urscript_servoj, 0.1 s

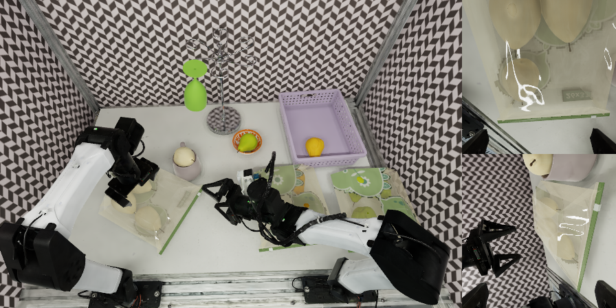R joints 53 80 33 28 -11 89, 225 45 164, 41 85 -33, -18 -28 -94, 93. L joints -11 86 80 -83 0 -67, 253 257 171, 0 0 -100, 83 -56 0, 92. Camera -88 -14 861, 55 0 -83, -2 -100 -2
servoj([0.9225, 1.3963, 0.5811, 0.4929, -0.1924, 1.5472]) # right
rq_move(2) # right
servoj([-0.1989, 1.5080, 1.3911, -1.4402, -0.0086, -1.1712]) # left
rq_move(6) # left

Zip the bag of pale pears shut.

halt
